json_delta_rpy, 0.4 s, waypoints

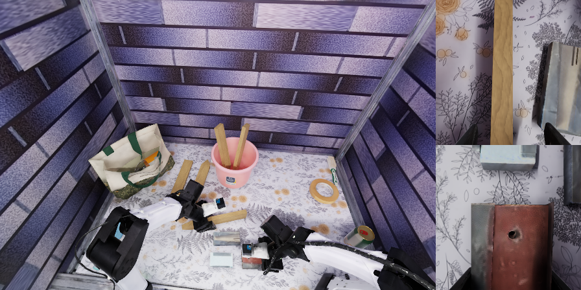R 129 -113 24, 2 40 -92, 100 -2 1, 62. L 269 70 47, 9 -57 -82, -97 -23 5, 62. Camera -115 51 885, 70 -1 -71, -1 -100 1

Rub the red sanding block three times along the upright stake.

{"right": {"position": {"x": -1.9, "y": 1.9, "z": -6.1}, "rotation": {"roll": -0.1, "pitch": 0.7, "yaw": 0.9}, "grip": 0.46}, "left": {"position": {"x": 16.5, "y": -56.5, "z": -3.2}, "rotation": {"roll": 19.1, "pitch": 3.0, "yaw": 0.7}, "grip": 0.67}}
